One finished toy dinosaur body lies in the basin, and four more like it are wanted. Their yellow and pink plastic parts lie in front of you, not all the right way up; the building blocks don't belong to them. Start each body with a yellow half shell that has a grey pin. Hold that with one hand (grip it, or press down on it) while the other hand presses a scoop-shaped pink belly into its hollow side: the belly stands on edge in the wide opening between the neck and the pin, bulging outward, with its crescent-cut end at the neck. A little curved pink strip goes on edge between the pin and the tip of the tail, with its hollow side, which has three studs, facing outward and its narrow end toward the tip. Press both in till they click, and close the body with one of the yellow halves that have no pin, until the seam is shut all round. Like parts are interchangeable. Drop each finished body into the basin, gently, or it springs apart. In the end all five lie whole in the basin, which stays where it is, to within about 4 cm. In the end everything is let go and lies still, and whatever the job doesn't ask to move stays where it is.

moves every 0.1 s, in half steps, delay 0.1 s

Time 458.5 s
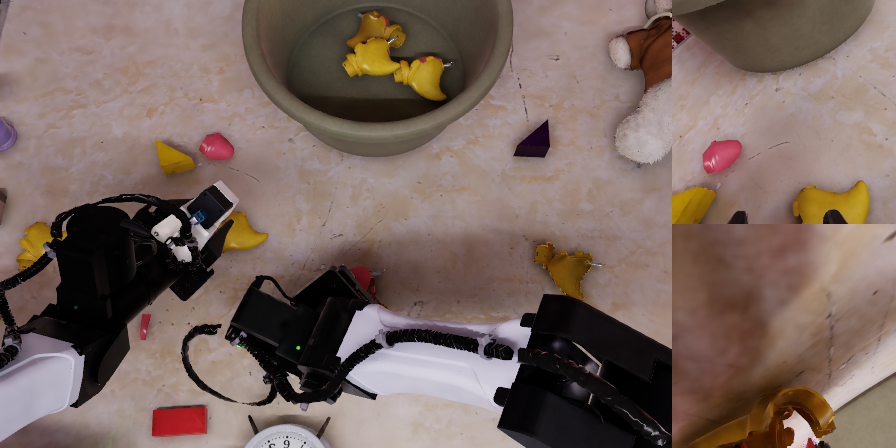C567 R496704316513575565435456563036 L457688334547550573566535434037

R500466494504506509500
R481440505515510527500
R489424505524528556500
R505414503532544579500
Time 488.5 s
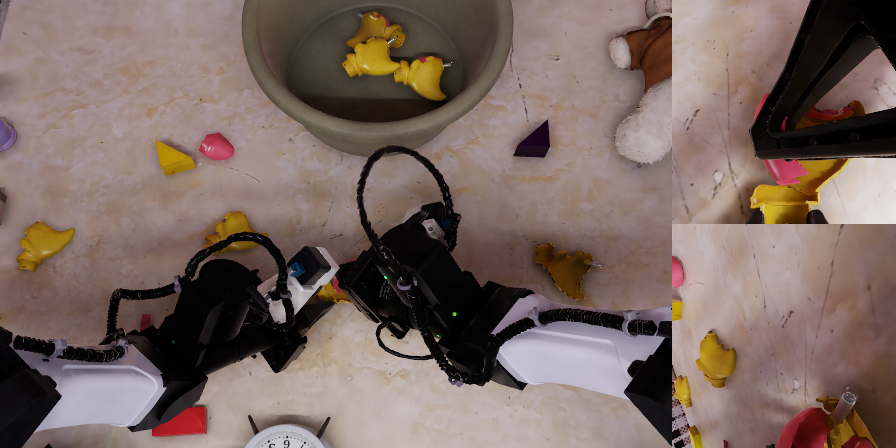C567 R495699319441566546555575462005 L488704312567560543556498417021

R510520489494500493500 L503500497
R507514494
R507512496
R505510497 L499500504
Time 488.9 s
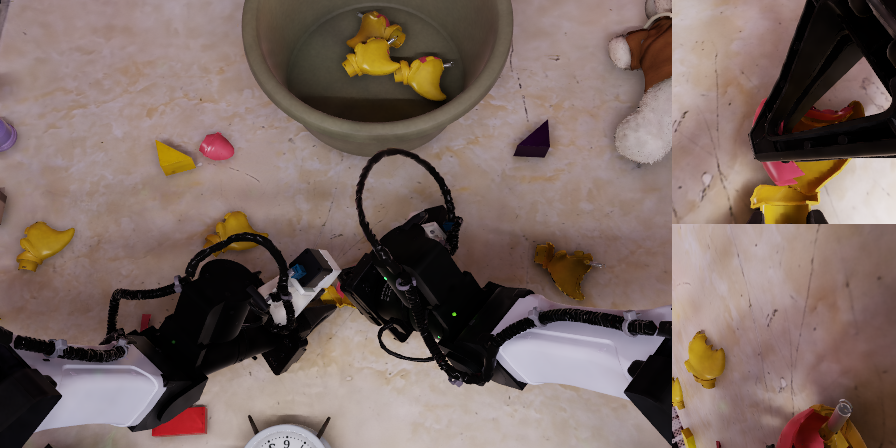C567 R495700318442568544556573460005 L488704311568560541554496416021

R503510497 L497500505
R502506500 L495500505
R502506500 L496500507
R502506500 L496500507
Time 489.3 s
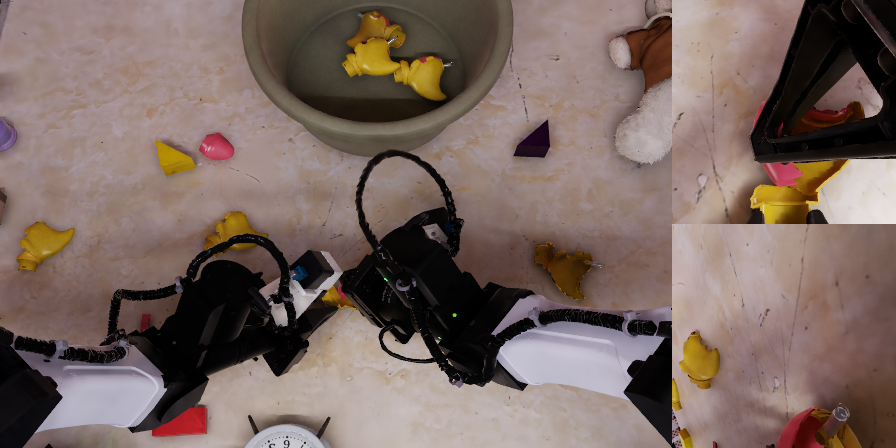C567 R496701318443569544556572459005 L489704311569560541553496415021

R500504500 L494502508
R500504500 L494502508
R500504500502498500514 L494502508
R500504500502498500509 L494500508
L494500508500494502500
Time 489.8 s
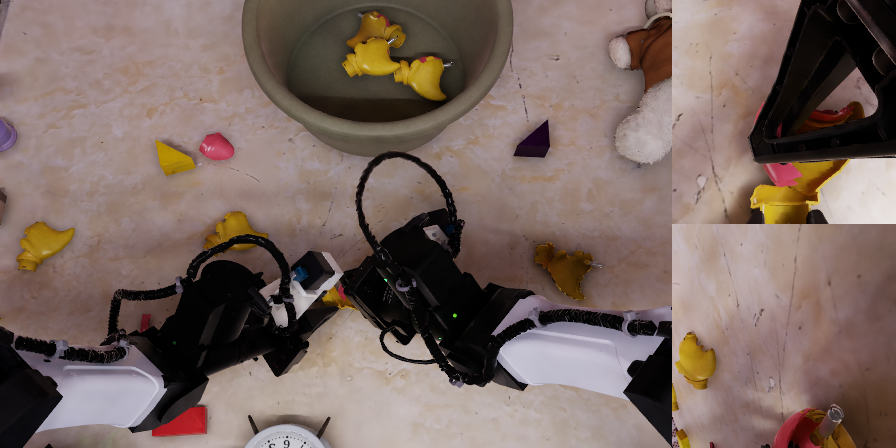C567 R496702318443570543557571459013 L489704311569560541553497415021

R495496505 L494500508500494502500
R495496505 L494500508500494502500
R495496505 L496500507500494502500
R497498503 L496500507
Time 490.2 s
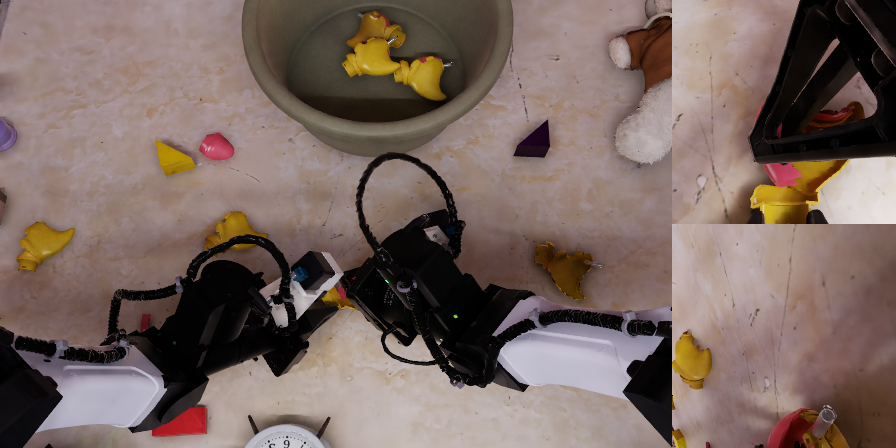C567 R497702317443570543557571460015 L489704311569560541553497415021

R508504492497500495500 L496500507
R522510480489500490500 L495500505
R541500457486494487500 L495500505
R561490431481490482500 L495500505
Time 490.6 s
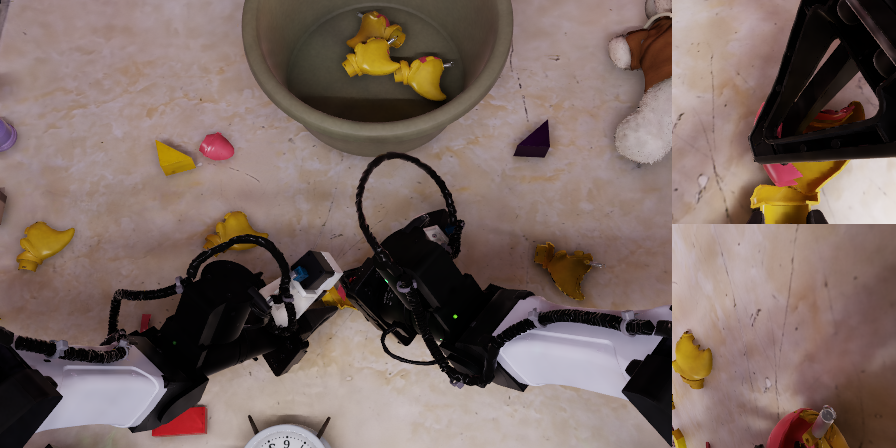C567 R497702317443570543558571460015 L489704310569560541553497415021

R577482414482480478500 L494500508
R587484410481472474500 L485500516500490502500
R567474431489464482500 L502500500
R549450457499460494500 L518498481495512495500
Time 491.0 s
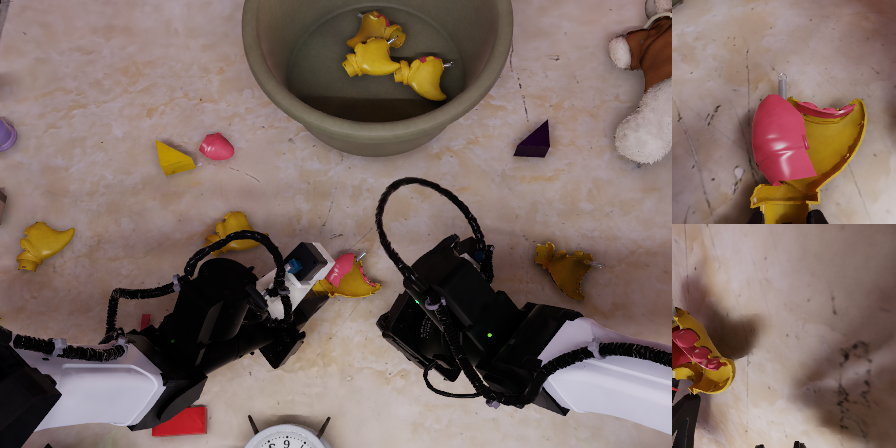C567 R509703303450582527571557459014 L486704314563561548560501420022

R538440470504454501500 L521498476495516495500
R533440469503448505500 L521498476495514495500
R531442476507442513500 L517498479495514495500
R529438484509438518500 L515498484497512497500
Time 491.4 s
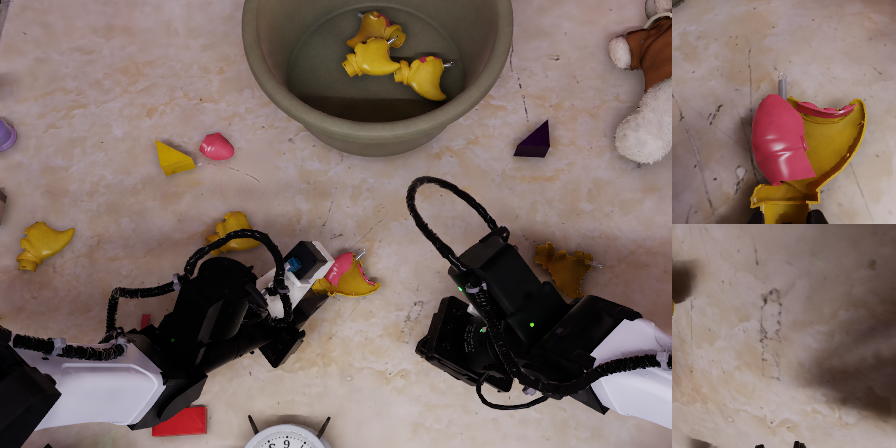C567 R519700295451586510582550471014 L486704314563561547560500420022

R523434502516436529500 L511498487497508497500
R518432516523434535500 L506498492
R514436532530436544500 L503498497
R512446538535438547500
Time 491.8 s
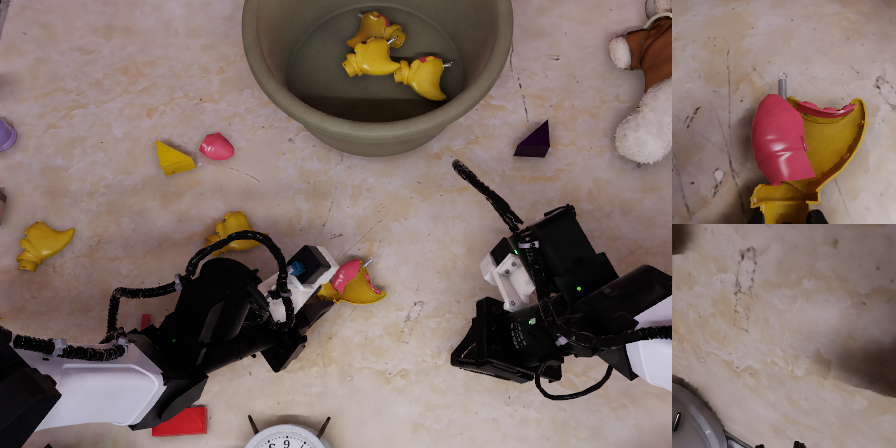C567 R528697293443582493582556490014 L487704312566561543556497417022

R506454558545444555500
R501456576557450562500
R498478599561458555500
R498500616563466546500
